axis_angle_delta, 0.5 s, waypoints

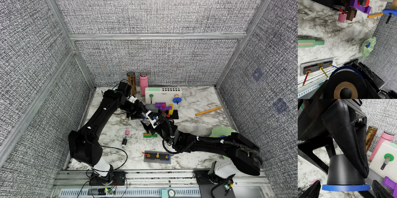R 275 72 226, 74 65 -17, 67 -73 15, 78. L 292 93 240, 1 -71 -71, 26 -68 68, 52. Camera -118 64 887, 63 0 -78, -1 -100 -1

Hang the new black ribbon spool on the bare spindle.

right position: 0.0 0.3 0.4; rotation: 0.78 -0.53 0.34 1.1; gripper: 7.9
left position: 0.0 0.0 0.0; rotation: 0.12 0.93 0.35 0.1; gripper: 1.1
